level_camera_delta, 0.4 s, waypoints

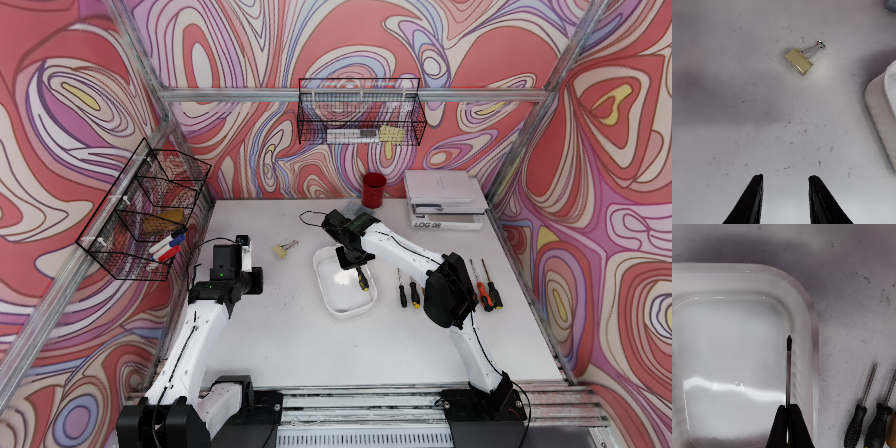R 61 796 510, 9 95 29, 96 -17 24, 2. L -233 734 422, 0 78 63, 100 -1 0, 31. Camera 898, 0 77 64, 100 0 0

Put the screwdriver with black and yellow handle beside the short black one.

R564477514509515519498 L500500500500500500499
